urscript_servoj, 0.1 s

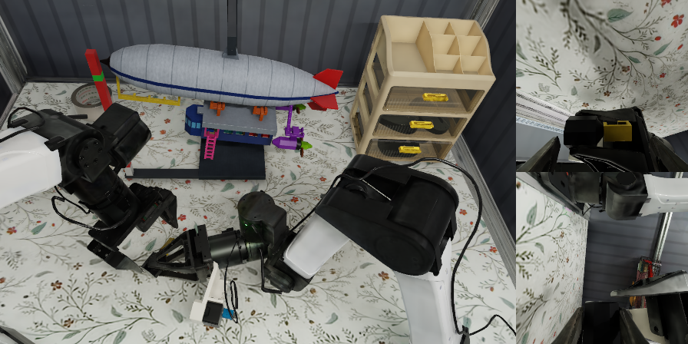R joints 53 118 41 71 -48 -102, 162 124 101, -20 98 -7, -12 5 99, 29. L joints -30 79 61 -66 21 -85, 186 129 129, -9 -37 -92, 82 -56 14, 82. Camera -122 2 696, 63 -6 -78, -4 -100 5
servoj([0.9217, 2.0667, 0.7100, 1.2402, -0.8382, -1.7758]) # right
rq_move(171) # right
servoj([-0.5220, 1.3805, 1.0732, -1.1499, 0.3692, -1.4875]) # left
rq_move(16) # left

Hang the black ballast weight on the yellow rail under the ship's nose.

servoj([0.9217, 2.0667, 0.7100, 1.2420, -0.8382, -1.7758]) # right
rq_move(203) # right
servoj([-0.5324, 1.3759, 1.0484, -1.1408, 0.3692, -1.4979]) # left
rq_move(15) # left
